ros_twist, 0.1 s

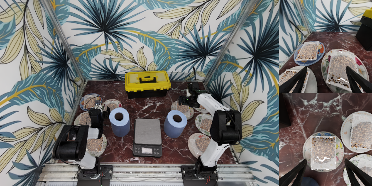R 431 -306 87, 38 -7 -92, -14 -99 2, 94. L 388 329 84, 91 18 -37, 17 -98 -5, 94. Camera -97 54 880, 62 -1 -78, 0 -100 1

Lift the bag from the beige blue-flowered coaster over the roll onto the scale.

right_twist: {linear: {x: 0.006, y: 0.001, z: 0.001}, angular: {x: 0.01, y: 0.05, z: -0.03}}
right_gripper: {position: 0.094}
left_twist: {linear: {x: 0.000, y: 0.000, z: 0.000}, angular: {x: 0.00, y: 0.00, z: 0.00}}
left_gripper: {position: 0.094}
